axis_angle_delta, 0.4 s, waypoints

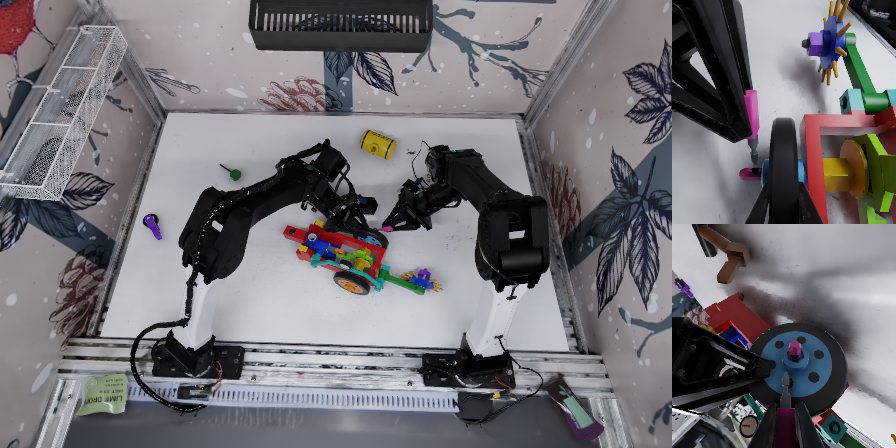R 314 -125 93, -24 73 -64, -33 -68 -65, 14. L 305 -67 77, -30 -73 -62, -93 37 2, 16. Camera -100 -22 908, 45 3 -89, 4 -100 -1

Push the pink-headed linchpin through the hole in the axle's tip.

right position: 0.1 0.1 -1.0; rotation: -0.91 -0.25 -0.33 1.7; gripper: 0.0
left position: 0.2 0.1 0.0; rotation: 0.18 -0.95 0.26 0.5; gripper: 0.0
